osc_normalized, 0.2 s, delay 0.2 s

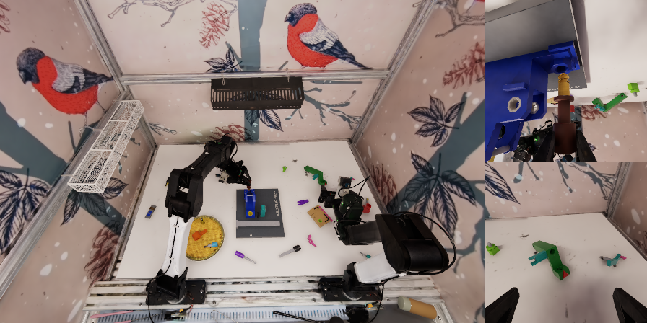R 362 -327 106, 95 -13 -29, -14 -99 0, 89. L 405 41 107, -15 -67 -73, 97 -26 4, 20. Camera -119 63 883, 64 0 -77, -2 -100 -1

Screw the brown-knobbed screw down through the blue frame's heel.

[0.000, 0.000, 0.000, 0.000, 0.000, 0.000, -1.00, 0.000, 0.002, -0.001, 0.000, 0.000, 0.000, 1.00]
